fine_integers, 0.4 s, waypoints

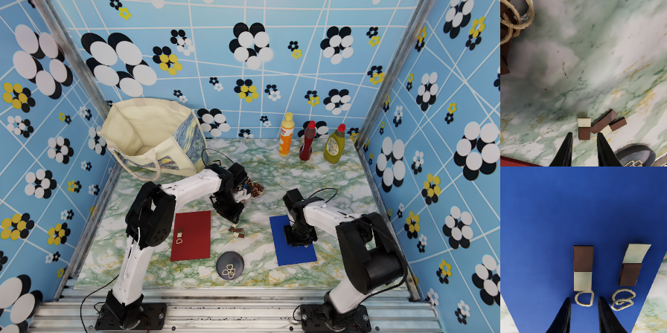R 232 -219 20, -1 0 -100, 13 -99 0, 25. L 315 13 38, -15 -17 -97, -59 -78 22, 24. Camera -120 -60 886, 63 1 -77, 1 -100 -1
23180,-21855,2003,-31344,-2109,107,2475,31542,1335,3802,27775,-9342,-1255,2358

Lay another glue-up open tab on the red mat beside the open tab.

23285,-21810,5401,-31325,-2108,7,2378,31245,1153,1692,27631,-9451,-1051,2328
